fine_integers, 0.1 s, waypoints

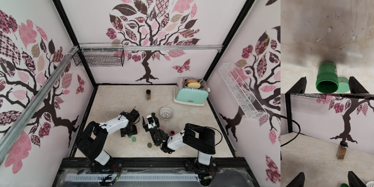R 274 28 164, 95 31 3, 30 -94 16, 66. L 196 167 34, -1 0 -100, 20 -98 -1, 65. Camera -124 72 885, 65 1 -76, 0 -100 -2
27370,2844,16423,-20552,-5007,-21716,6588,19643,16664,3351,-31200,-3136,189,6536

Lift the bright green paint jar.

27318,2894,16371,-20526,-4984,-21731,6424,19637,16717,3437,-31195,-3168,338,2552
